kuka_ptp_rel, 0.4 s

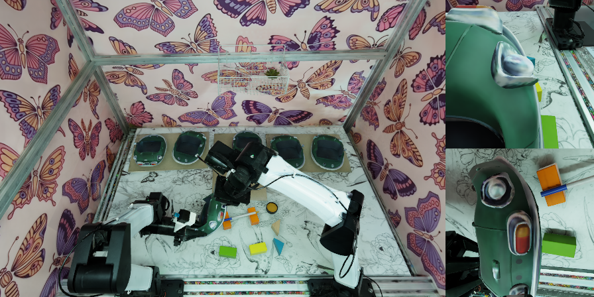R joints 58 115 124 -84 -6 66, 209 65 227, 3 28 -96, -13 -95 -28, 11. L joints -1 82 31 -51 76 101, 158 137 125, -6 -97 -23, -100 6 0, 21. Camera -116 61 883, 63 1 -77, -1 -100 -2

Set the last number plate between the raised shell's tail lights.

R: PTP_REL {A1 -0.20, A2 -0.07, A3 -2.61, A4 2.54, A5 -0.04, A6 -0.21}
R: GRIP(0.0)
L: GRIP(0.0)
